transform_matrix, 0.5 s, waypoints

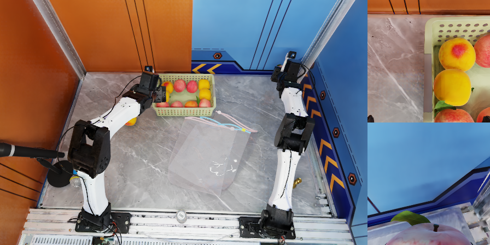R 705 -466 95, 84 -23 -49, -25 -97 1, 55. L 527 158 141, 74 2 -68, 3 -100 -1, 87. Camera -99 -11 933, 51 3 -86, 3 -100 -1
right matrix: 0.474 -0.253 0.843 0.705 -0.111 -0.967 -0.227 -0.466 0.873 0.014 -0.487 0.095; gripper: 0.055
left matrix: 0.676 0.026 0.737 0.527 0.012 -1.000 0.024 0.158 0.737 -0.008 -0.676 0.141; gripper: 0.087

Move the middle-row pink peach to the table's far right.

right matrix: 0.496 -0.229 0.837 0.708 -0.114 -0.973 -0.199 -0.466 0.861 0.003 -0.509 0.068; gripper: 0.050
left matrix: 0.674 0.027 0.739 0.527 0.013 -1.000 0.025 0.159 0.739 -0.007 -0.674 0.141
